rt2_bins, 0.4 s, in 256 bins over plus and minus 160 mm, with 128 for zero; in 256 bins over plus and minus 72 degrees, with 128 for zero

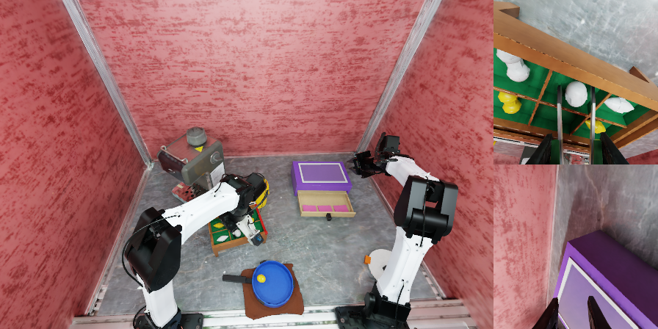R 536 -412 134, 67 23 -71, -67 -24 -71, 23. L 281 104 120, 17 15 -97, -64 76 0, 40. Camera -99 62 803, 70 -1 -71, -4 -100 -2

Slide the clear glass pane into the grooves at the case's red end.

0 128 128 128 128 128 128 190 127 129 130 128 128 127 149
